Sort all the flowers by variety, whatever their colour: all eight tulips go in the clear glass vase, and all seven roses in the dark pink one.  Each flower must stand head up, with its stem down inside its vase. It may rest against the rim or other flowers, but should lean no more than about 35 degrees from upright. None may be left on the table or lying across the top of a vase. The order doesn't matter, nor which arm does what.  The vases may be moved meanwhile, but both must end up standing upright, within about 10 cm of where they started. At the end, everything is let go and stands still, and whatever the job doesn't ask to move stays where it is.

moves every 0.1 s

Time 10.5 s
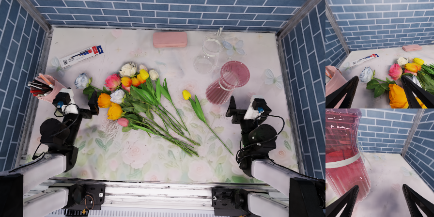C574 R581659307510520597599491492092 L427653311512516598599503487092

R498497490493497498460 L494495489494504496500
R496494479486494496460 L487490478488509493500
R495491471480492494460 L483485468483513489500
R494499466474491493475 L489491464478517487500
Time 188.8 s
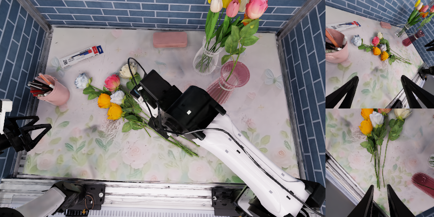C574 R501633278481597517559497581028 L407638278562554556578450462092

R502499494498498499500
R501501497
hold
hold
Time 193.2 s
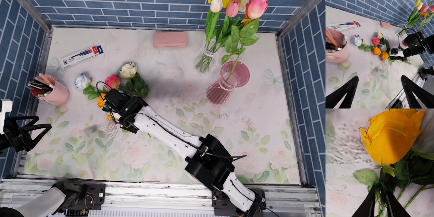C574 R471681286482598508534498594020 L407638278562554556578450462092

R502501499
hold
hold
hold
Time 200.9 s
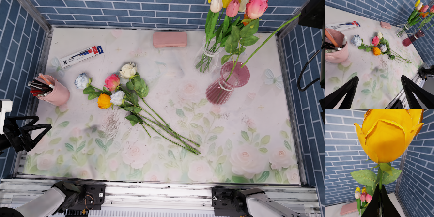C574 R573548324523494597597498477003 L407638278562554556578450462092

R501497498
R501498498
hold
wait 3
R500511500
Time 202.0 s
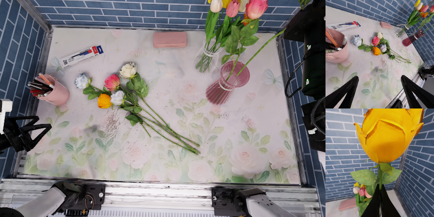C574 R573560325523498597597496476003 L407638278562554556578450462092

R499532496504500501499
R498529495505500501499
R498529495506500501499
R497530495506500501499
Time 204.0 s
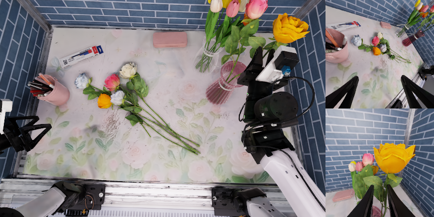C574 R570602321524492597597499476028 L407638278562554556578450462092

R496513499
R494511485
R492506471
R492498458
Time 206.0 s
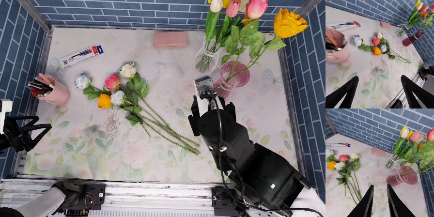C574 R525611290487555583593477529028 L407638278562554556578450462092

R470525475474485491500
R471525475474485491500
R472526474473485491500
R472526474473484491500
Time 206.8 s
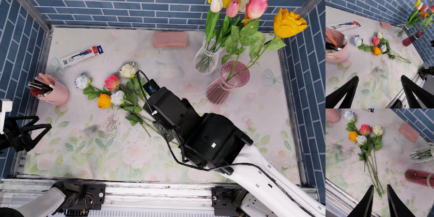C574 R504626282480587544577487562028 L407638278562554556578450462092

R485516476480487493500
R493510480485490494500
R496507482487491495500
R496506483489491495500
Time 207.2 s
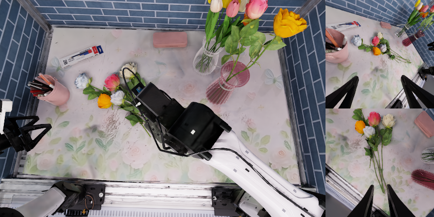C574 R499630279480593531572492569028 L407638278562554556578450462092

R495506484489492496500
R496507485490492496500
R497506486490493496500
R497505486491493496500
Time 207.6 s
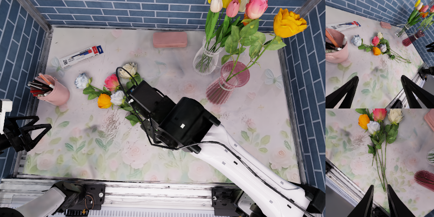C574 R496632278481595525568495573028 L407638278562554556578450462092

R496504487491493496500
R498504486492494496500
R501502488493495496500
R504501489494496497500
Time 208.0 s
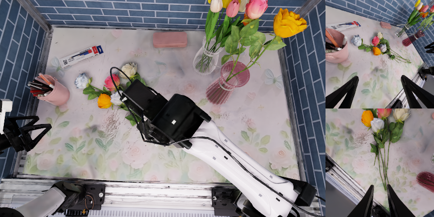C574 R494633277482596520566497575028 L407638278562554556578450462092

R505499490495497498500
R505499491496497498500
R505499491496497498500
R504499493497498498500
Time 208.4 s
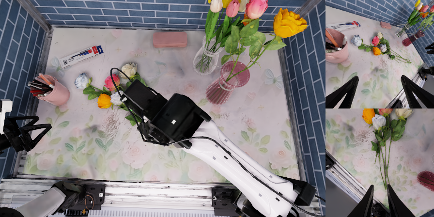C574 R495633275483597518565498576028 L407638278562554556578450462092

R502499496
R501500498
hold
R500502500
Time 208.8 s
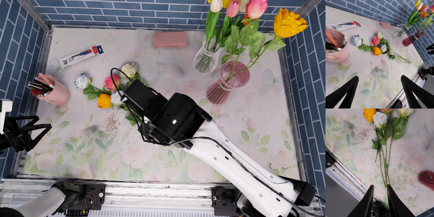C574 R496633274483597516564499577028 L407638278562554556578450462092

hold
hold
hold
R498515503500500500488
R496530505500500499488
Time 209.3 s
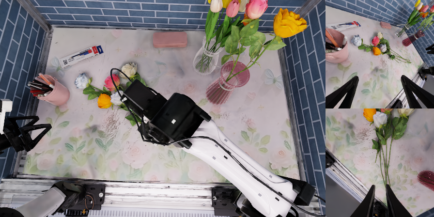C574 R495635274484597515564499577020 L407638278562554556578450462092

R495538506499500499494
R494539509
R491539512501499502500
R491538512
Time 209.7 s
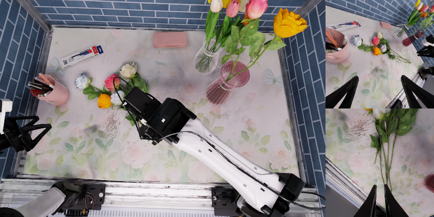C574 R495647275486598513563499578017 L407638278562554556578450462092

R491541513
R490543514501500501500
R492540513
R493542514
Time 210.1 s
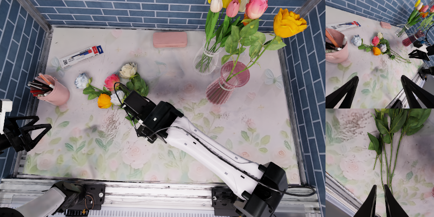C574 R492660276487598512562498579017 L407638278562554556578450462092

R495543514501500501500
R496537513
R496537512
R496534511
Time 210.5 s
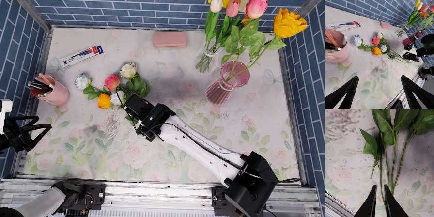C574 R490672279487598512561498579017 L407638278562554556578450462092

R497530509
R498527509
R499523508
R501518507
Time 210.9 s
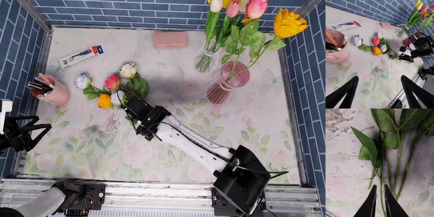C574 R488679280486598513561498579017 L407638278562554556578450462092

R502517506
R504516505
R504513504
R505513503
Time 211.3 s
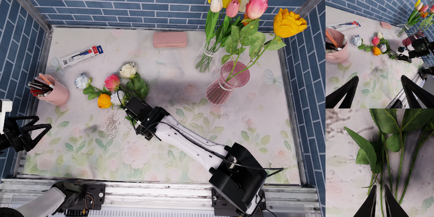C574 R487682281485598514561498579017 L407638278562554556578450462092

R505513503
R503513502
R502513501
R501511501
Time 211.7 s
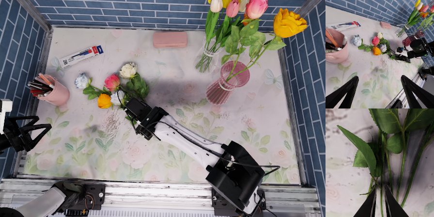C574 R487684281486598513561498579017 L407638278562554556578450462092

R502508501
R502505502
R502502503
R502502503
R502502503
R502502503
R502503502
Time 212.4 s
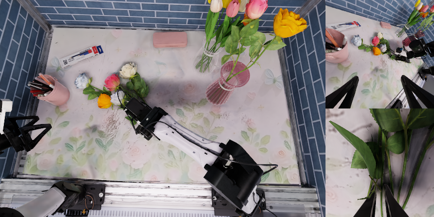C574 R487685281486598513561498579017 L407638278562554556578450462092

R501502501
R502503500
R503503500
R503502500
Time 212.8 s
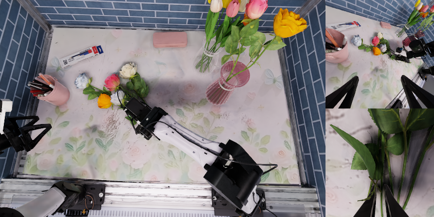C574 R487685281485598514561498579017 L407638278562554556578450462092

R503502499
R503502499
R503502499
R503502499
R503502499
R501501499500500500484
R500500500500500500484
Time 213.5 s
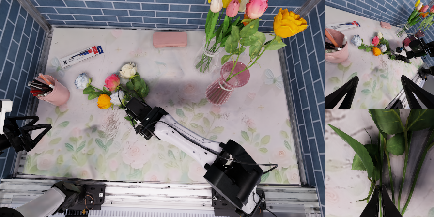C574 R486685281484598513562500579005 L407638278562554556578450462092

R501483499503500504495
R502466499506500509500
R504444498510500516500
R502421500514500523500
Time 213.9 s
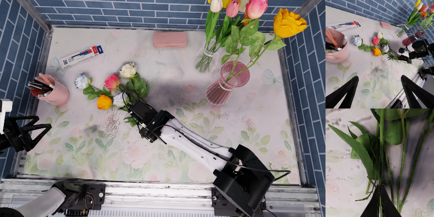C574 R490681278481597515562500578004 L407638278562554556578450462092

R493428506513500521498
R492423506515499524498
R496426502514499524498
R508422499516501524498
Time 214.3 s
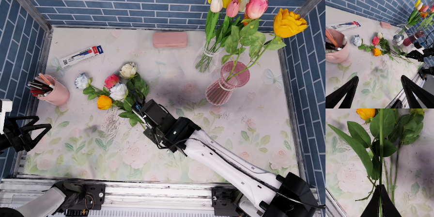C574 R492662278464589526563503578004 L407638278562554556578450462092

R511409503519503525498
R503427507516503521498
R506434513516508516498
R513441516516513512498
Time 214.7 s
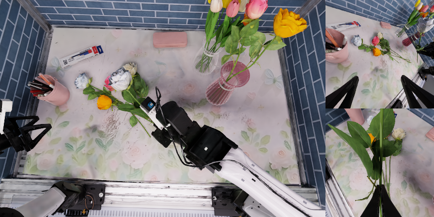C574 R495643279451577540566503575004 L407638278562554556578450462092

R522436520517518511498
R528425523521522512498
R531420525522523512498
R532419526522524512498
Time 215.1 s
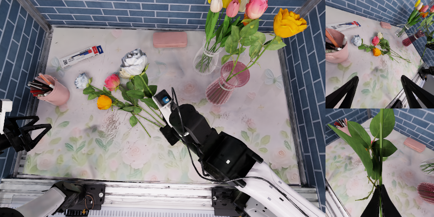C574 R502631283454569556576498565004 L407638278562554556578450462092

R523434521518518510498
R526432522518519510498
R530428522519520511498
R537419526522522512498
